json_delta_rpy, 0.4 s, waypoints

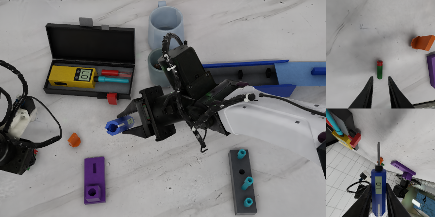R 302 79 100, 1 82 -57, -83 -31 -47, 28. L 245 304 41, 17 -6 -98, -25 -97 1, 31. Camera 10 -4 703, 47 1 -88, 0 -100 -1

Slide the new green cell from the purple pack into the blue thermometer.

{"right": {"position": {"x": -0.2, "y": -0.1, "z": -0.1}, "rotation": {"roll": 0.0, "pitch": 0.1, "yaw": 0.0}, "grip": 0.24}, "left": {"position": {"x": 7.1, "y": 0.4, "z": 8.8}, "rotation": {"roll": -6.0, "pitch": -24.3, "yaw": -0.4}}}
